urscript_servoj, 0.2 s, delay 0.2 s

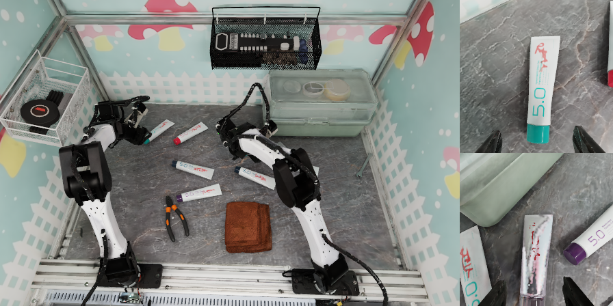R joints 36 135 113 -62 47 86, 458 -126 85, 48 -55 -68, -78 -62 -4, 51. L joints 12 121 87 -22 25 36, 524 357 77, 59 -27 -76, -48 -88 -6, 57. Camera -167 -17 970, 56 2 -83, 3 -100 0
servoj([0.6217, 2.3641, 1.9675, -1.0763, 0.8183, 1.5067]) # right
rq_move(118) # right
servoj([0.2181, 2.1110, 1.5241, -0.3896, 0.4393, 0.6351]) # left
rq_move(101) # left

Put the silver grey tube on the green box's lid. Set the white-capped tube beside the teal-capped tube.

servoj([0.6228, 2.5210, 2.1983, -1.2854, 0.7810, 1.6201]) # right
rq_move(121) # right
servoj([0.2299, 2.2155, 1.6846, -0.5659, 0.4919, 0.7393]) # left
